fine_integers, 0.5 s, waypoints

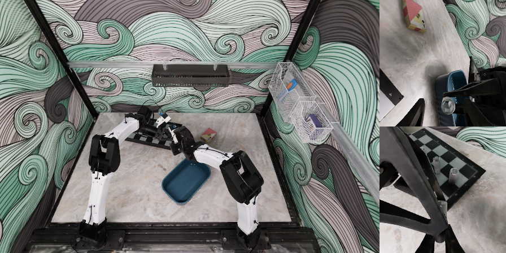R 426 7 124, 64 41 -65, 53 -85 -1, 14. L 450 29 133, -13 -90 -41, -51 -29 81, 49. Camera -131 -64 909, 65 -1 -76, 0 -100 1
42586,701,12436,-25490,-7259,-11744,1433,44988,2905,13294,19005,-6183,2204,4920

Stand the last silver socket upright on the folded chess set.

42577,678,12115,-25530,-7251,-11688,0,45151,2800,13672,18968,-6138,2135,778
